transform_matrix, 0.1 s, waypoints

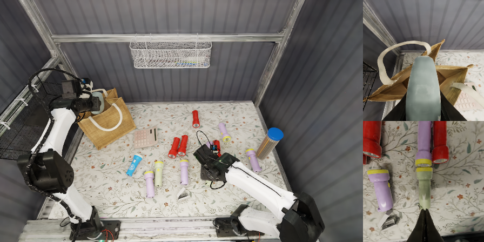R 198 -200 98, 33 -5 -94, -11 -99 1, 0. L 510 359 257, 75 3 -66, 2 -100 -4, 37. Camera -124 -66 872, 64 0 -77, -2 -100 -1
right matrix: 0.938 -0.111 0.330 0.198 -0.102 -0.994 -0.046 -0.200 0.333 0.010 -0.943 0.098; gripper: 0.000
left matrix: 0.661 0.015 0.750 0.510 -0.016 -0.999 0.035 0.359 0.750 -0.035 -0.661 0.257; gripper: 0.037

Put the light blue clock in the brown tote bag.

right matrix: 0.938 -0.114 0.327 0.199 -0.105 -0.993 -0.046 -0.200 0.330 0.009 -0.944 0.097; gripper: 0.040
left matrix: 0.671 0.012 0.742 0.510 -0.017 -0.999 0.031 0.359 0.742 -0.033 -0.670 0.257; gripper: 0.075
